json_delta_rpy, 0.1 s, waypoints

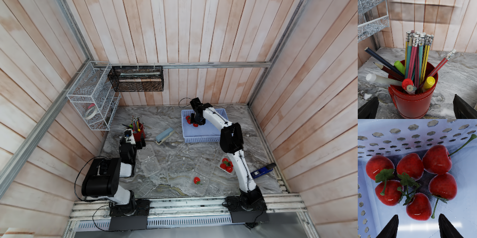R 525 -95 56, 33 4 -94, -13 -99 -9, 53. L 377 316 130, 98 6 -17, 7 -100 4, 94. Camera -125 51 900, 63 -2 -78, -3 -100 -1

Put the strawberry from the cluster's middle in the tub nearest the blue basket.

{"right": {"position": {"x": 5.6, "y": -1.7, "z": -28.6}, "rotation": {"roll": -0.1, "pitch": -0.1, "yaw": 0.6}, "grip": 0.57}, "left": {"position": {"x": 0.1, "y": 0.0, "z": 0.2}}}
